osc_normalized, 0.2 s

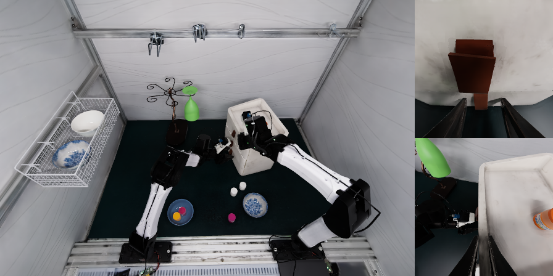R 402 -108 254, 75 15 -64, 22 -97 3, 15. L 463 -70 47, 24 -92 -32, -97 -26 1, 55. Camera -130 65 879, 64 -1 -76, -2 -100 0

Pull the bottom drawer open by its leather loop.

[-0.002, 0.000, 0.001, 0.004, 0.001, 0.002, 0.77, 0.011, 0.009, 0.000, 0.000, 0.000, 0.000, -0.12]
